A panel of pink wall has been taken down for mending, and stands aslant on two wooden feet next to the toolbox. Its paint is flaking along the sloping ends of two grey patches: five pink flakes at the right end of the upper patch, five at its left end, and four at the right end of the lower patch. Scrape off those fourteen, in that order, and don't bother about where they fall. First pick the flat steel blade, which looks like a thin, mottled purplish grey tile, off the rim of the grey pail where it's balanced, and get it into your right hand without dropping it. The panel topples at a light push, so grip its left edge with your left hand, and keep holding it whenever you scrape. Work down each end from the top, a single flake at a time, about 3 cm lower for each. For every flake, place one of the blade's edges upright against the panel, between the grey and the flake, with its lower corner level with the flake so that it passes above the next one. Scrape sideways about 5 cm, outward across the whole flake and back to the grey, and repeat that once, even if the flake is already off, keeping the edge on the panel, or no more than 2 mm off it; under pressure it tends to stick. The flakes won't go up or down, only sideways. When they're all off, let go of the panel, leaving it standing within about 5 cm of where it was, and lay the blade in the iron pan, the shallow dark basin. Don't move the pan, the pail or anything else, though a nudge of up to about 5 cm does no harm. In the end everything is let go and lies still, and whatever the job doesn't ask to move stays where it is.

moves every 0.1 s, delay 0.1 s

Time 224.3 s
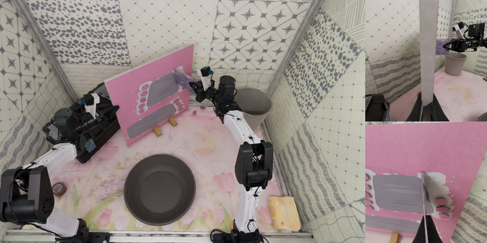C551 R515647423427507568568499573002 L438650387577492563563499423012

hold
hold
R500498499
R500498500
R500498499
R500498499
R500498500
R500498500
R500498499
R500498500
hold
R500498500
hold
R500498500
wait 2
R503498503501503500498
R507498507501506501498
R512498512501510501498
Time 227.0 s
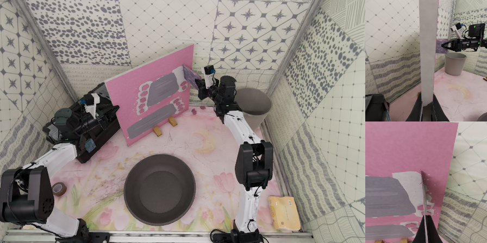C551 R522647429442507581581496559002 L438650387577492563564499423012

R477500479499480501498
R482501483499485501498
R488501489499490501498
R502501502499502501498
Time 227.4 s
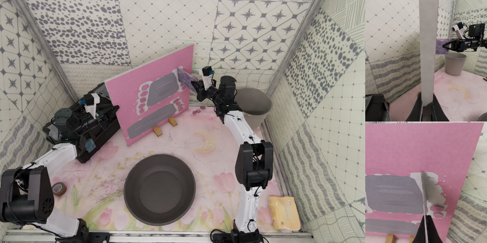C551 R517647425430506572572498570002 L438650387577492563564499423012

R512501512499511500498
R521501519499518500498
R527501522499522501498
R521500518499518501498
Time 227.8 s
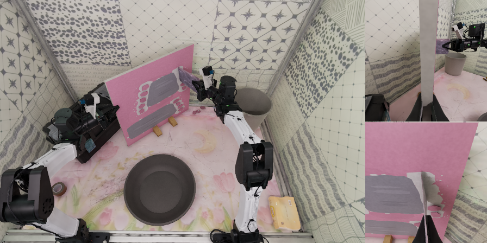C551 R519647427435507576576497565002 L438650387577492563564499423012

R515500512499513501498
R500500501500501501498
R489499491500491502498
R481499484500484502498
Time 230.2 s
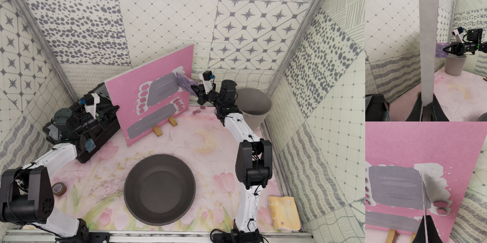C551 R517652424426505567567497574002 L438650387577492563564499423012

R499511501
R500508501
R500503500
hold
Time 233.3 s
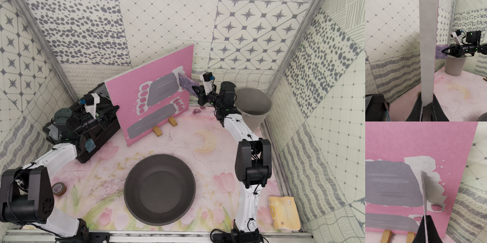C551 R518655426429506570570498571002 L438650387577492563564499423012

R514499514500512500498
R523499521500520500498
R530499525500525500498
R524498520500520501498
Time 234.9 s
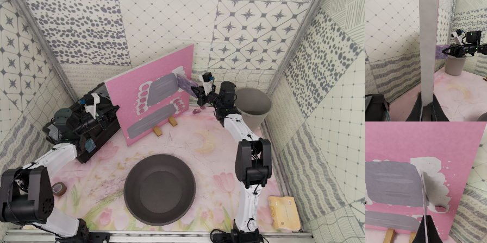C551 R518655425427506568568498573002 L438650387577492563564499423012

R501520501497499500498
R502519501
R502517501
R502516500498500500498
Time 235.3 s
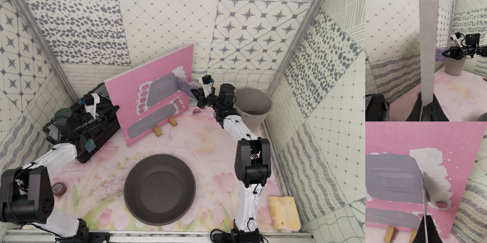C551 R518659425427507568568499574002 L438650387577492563564499423012

R501513501
R501511501500500500498
R502509502502500500498
R502509502
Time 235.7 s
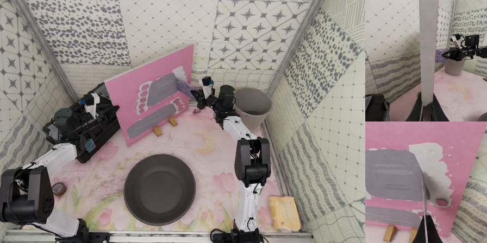C551 R518661425427507568568499574002 L438650387577492563564499423012

R502508502
R502508501
R501507500
R501508500
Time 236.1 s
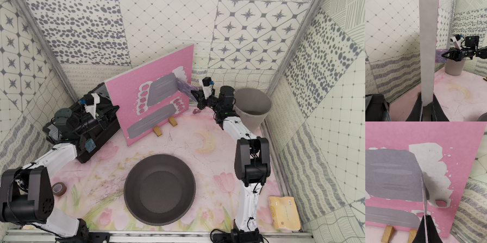C551 R518661426427506568568498574002 L438650387577492563564499423012

R501508500
R501507500
R501504501
R501502501
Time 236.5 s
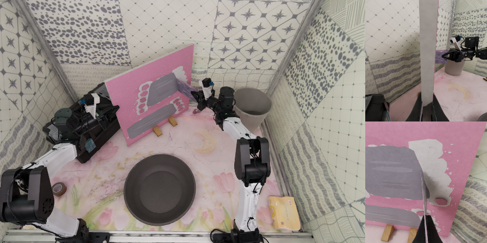C551 R518663426427506568568498574002 L438650387577492563564499423012

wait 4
R503499503500503500498
R506499507500505500498
R511499512500510500498
R516499516500514500498
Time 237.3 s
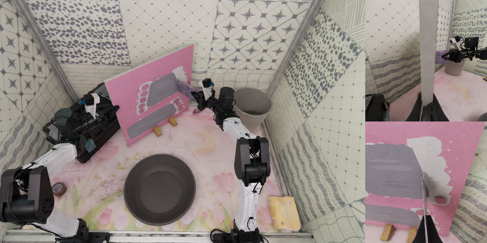C551 R519664426427507568568499573002 L438650387577492563564499423012

R523499521500520500498
R528498524500524501498
R523499519500519501498
R516499513500513501498
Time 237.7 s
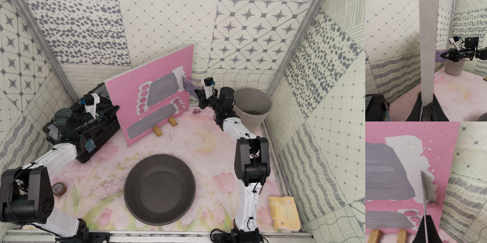C551 R524664431439507579579497562002 L438650387577492563564499423012

R500500500499501501498
R488500491499491502498
R480500483499483502498
R475500478499479501498
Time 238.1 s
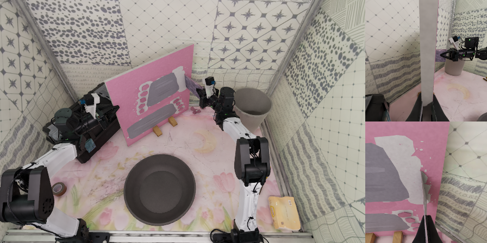C551 R524663431440507580580497560002 L438650387577492563564499423012

R481500482499484501498
R488500488499489501498
R501501501499501500498
R512501512499511500498
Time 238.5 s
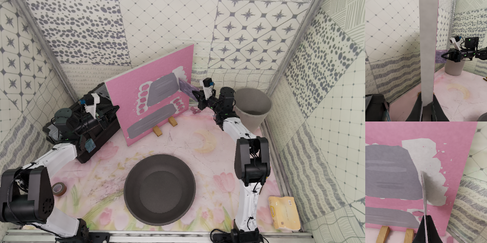C551 R520663427429506570570498571002 L438650387577492563564499423012

R521501520499519500498
R528501524499524500498
R523500518499519501498
R515500512499513501498
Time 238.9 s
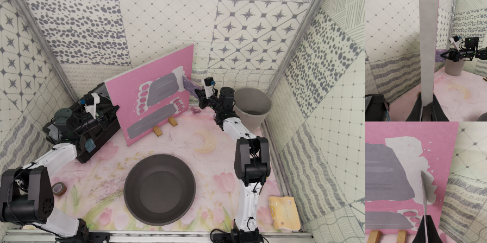C551 R524663431439507579579497561002 L438650387577492563564499423012

R500500500499500502498
R487500491499490502498
R479500483499483502498
R475500478499479501498
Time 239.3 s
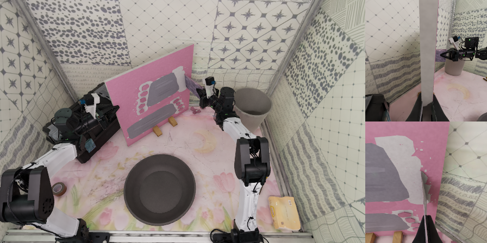C551 R524663431440507580579497561002 L438650387577492563564499423012

R481499482499484501498
R487500488499490501498
R488491479499496500498
R485481467
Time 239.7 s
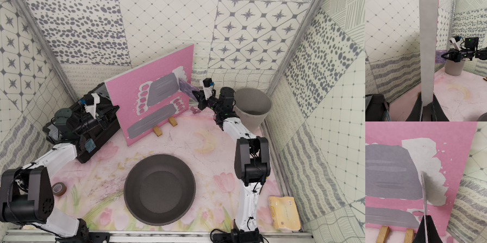C551 R520664427429506570570498571002 L438650387577492563564499423012

R474464457499503500498
R460435453503505501498
R468434466506505501498
R470438468505508501498
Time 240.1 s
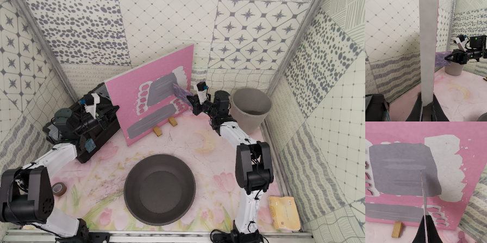C551 R510659416428509569569499572002 L438650387577492563564499423012

R474452470500511501498
R470455468497514501498
R463448460498513501498
R470447467499512502498
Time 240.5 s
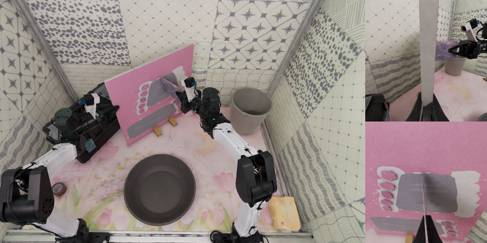C551 R498647407432508573573496568002 L438650387577492563564499423012

R481449477500512502498
R492458490500511502498
R497468495500510502498
R501471497501508503498
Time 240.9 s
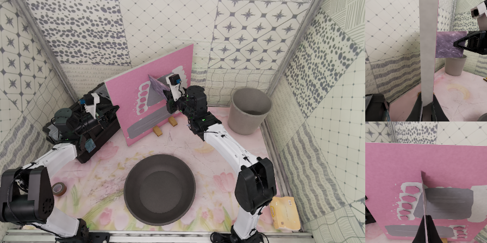C551 R487638400436510576576496564002 L438650387577492564564499423012

R502474497502506504498
R503475498503504505498
R503475498503504505498
R503475498504504505498
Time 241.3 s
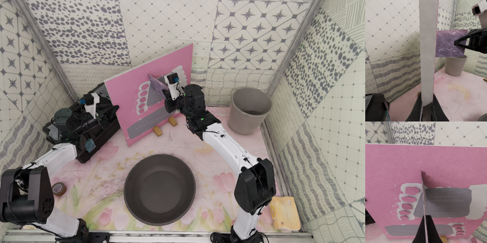C551 R487638399439512578578496562002 L438650387576492564564498423012

R503476498504504505498
R503476498504503505498
R504477499504502504498
R503481498504501503498
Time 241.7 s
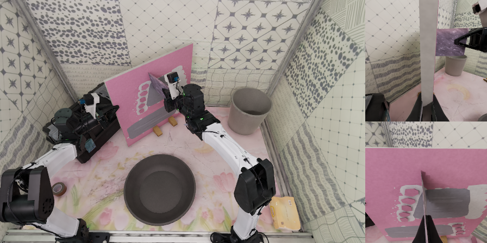C551 R487636400441511580580497560002 L438650387576492564564498423012

R501487497503500502498
R500493496
R500495496
R499497497
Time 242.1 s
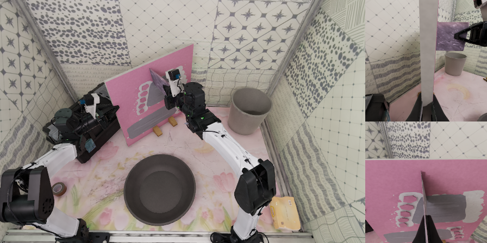C551 R488632400442507581581497558002 L438650387577492564564499423012

R499500497
R498506498
R498508499
R498508499
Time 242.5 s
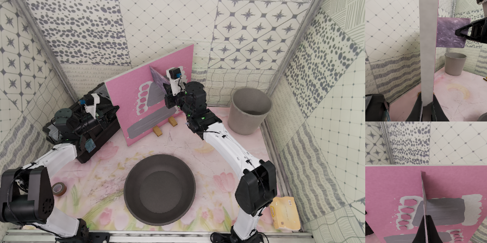C551 R488630399442505581581497558002 L438650387577492564564499423012

R499508499
R499508499
R499508499
R499507500
R499506500
R499505500
R499504500
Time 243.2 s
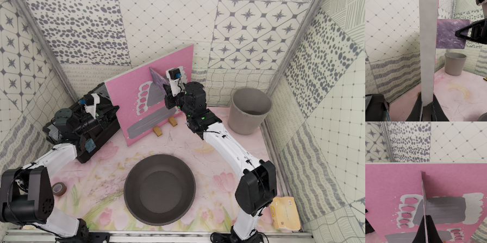C551 R488631399441506581581497559002 L438650387577492564564499423012

R500503500
R500503501
R500502501
hold
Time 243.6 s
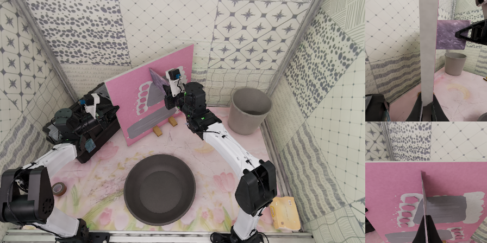C551 R488631399441507581581497559002 L438650387577492564564499423012

hold
R496501497500497500498
R492501494500494501498
R485501489500491501498
R480500484500488501498
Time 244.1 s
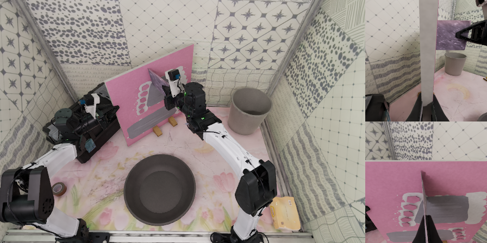C551 R487632398439508579579498561002 L438650387577492564564499423012

R473498477501485501498
R469497473501482501498
R477497479501486501498
R485497486501490501498
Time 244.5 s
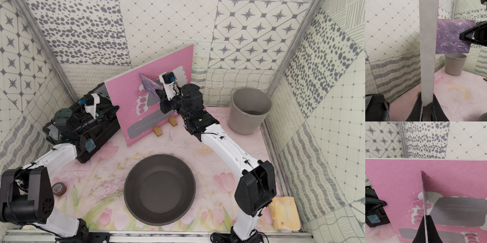C551 R479632393429508570570499571002 L438650387577492564564499423012

R504497504501501500498
R519497517501510500498
R529497525501516500498
R536497530501520500498
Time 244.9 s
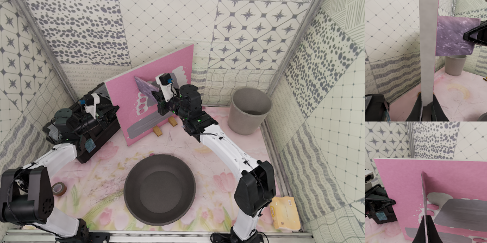C551 R478632391427508568568499573002 L438650387577492564564499423012

R530497524501516500498
R520496516501511501498
R501496501501501501498
R487496490501493501498
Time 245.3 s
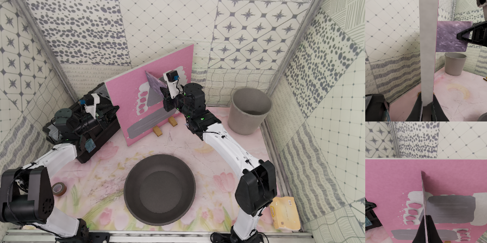C551 R485632397436508577577498564002 L438650387577492564564499423012

R476496480501487501498
R469497473501483501498
R476497479501486501498
R487497488501492501498
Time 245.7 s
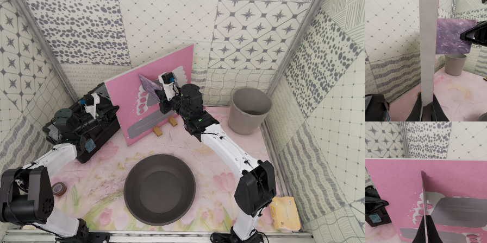C551 R477632391427508568568499574002 L438650387577492564564499423012

R507497506501502500498
R520497518501511500498
R530497526501516500498
R536497530501520500498
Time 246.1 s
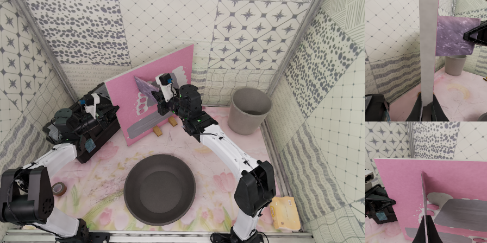C551 R479632392428508569569499572002 L438650387577492564564499423012

R529497524501516500498
R519496516501511501498
R515499503501510501498
R515502495501511501498
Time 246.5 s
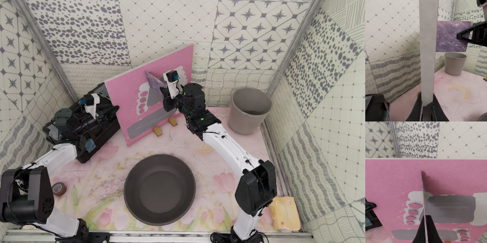C551 R485633397437508577577498564002 L438650387577492564564499423012

R510509493501510501498
R504505495502508502498
R500503499503507502498
R501502501503506502498
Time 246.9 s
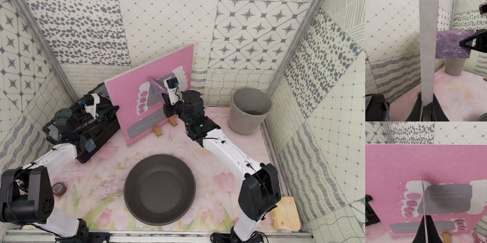C551 R487639394442512580581497559002 L438650387577492564564499423012

R501501502503505503498
R502498502503504503498
R500493504503504503498
R498490506504503504498
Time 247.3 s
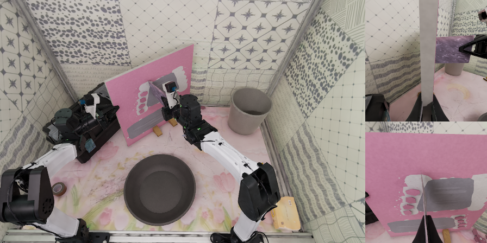C551 R486642394444512582582497557002 L438650387577492564564499423012

R496489508504503504498
R495489510504503504498
R496492510503503504498
R496494510502502503498
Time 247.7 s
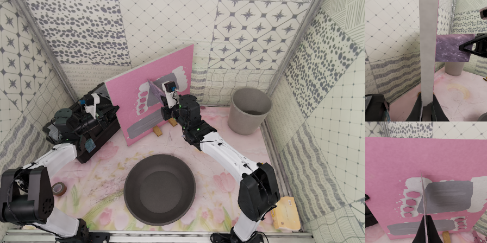C551 R485641394444510583583496556002 L438650387577492564564499423012

R497497509502502503498
R497498509501502502498
R497498509501502502498
R497499509501502502498
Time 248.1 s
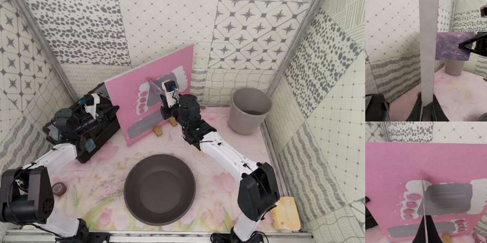C551 R485640394444508583583496556002 L438650387577492564564499423012

R498500507
R499499504
R500497502
R500496501
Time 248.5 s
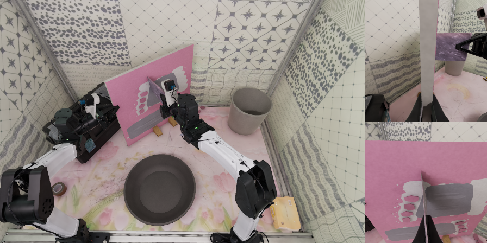C551 R485640396446507584584497555002 L438650387577492564564499423012

R500498500
hold
R500502500
R500502500
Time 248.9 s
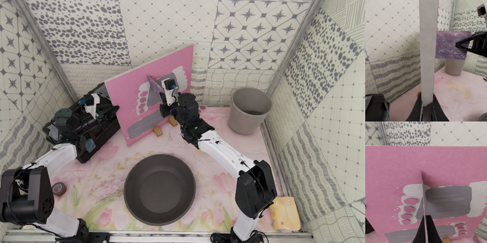C551 R485639396446506584584497554002 L438650387577492564564499423012

R500502500
R500502500
R500502500
R500503500
R500502499
R500502500
R500502500
R500502500
R500502500
R500502500
R500502500
R497502498499496500498
R493503495499492500498
R487503490499488500498
R482502486499486500498
R475502479499482500498
R471503474499480499498
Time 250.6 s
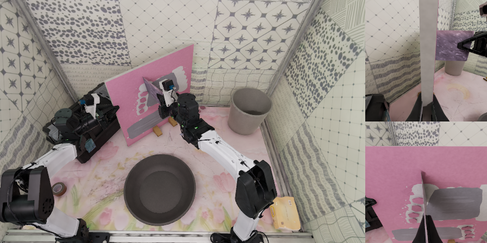C551 R481639394438506578578498562002 L438650387577492564564499423012

R476502478500483499498
R483501484500489499498
R502501502500501499498
R517501515500510499498
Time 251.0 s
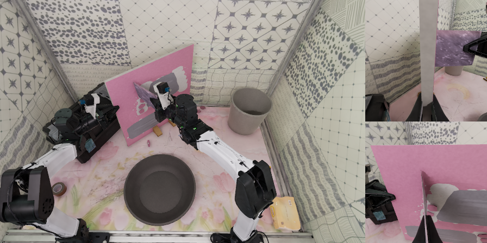C551 R475639389428507569569499572002 L438650387577492564564499423012

R527500523501516499498
R533500528500521499498
R528500523500517499498
R519500515500511500498
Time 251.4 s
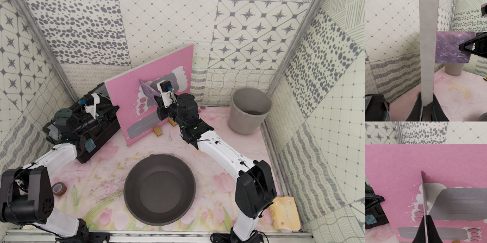C551 R480640393436507577577498564002 L438650387577492564564499423012

R501499500500500500498
R486499489501491500498
R477499480500485500498
R470499473500480500498
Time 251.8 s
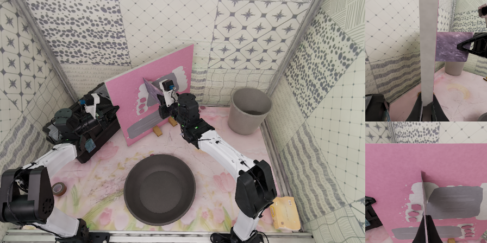C551 R481640394438507578578498562002 L438650387577492564564499423012

R475499478500484500498
R484499485501489500498
R503499503501501500498
R517499516501510500498
